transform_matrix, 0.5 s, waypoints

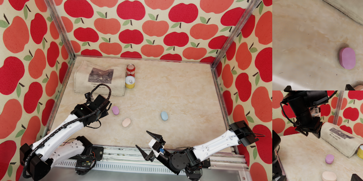R 27 -14 225, 58 81 -1, 81 -58 12, 77. L 191 243 140, 49 10 -86, 45 -88 16, 62. Camera -182 24 974, 54 1 -84, 6 -100 2
right matrix: -0.092 0.806 0.585 0.027 0.083 -0.579 0.811 -0.014 0.992 0.124 -0.014 0.225; gripper: 0.077
left matrix: 0.742 0.452 0.495 0.191 0.471 -0.877 0.096 0.243 0.477 0.162 -0.864 0.140; gripper: 0.062

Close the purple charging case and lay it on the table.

done
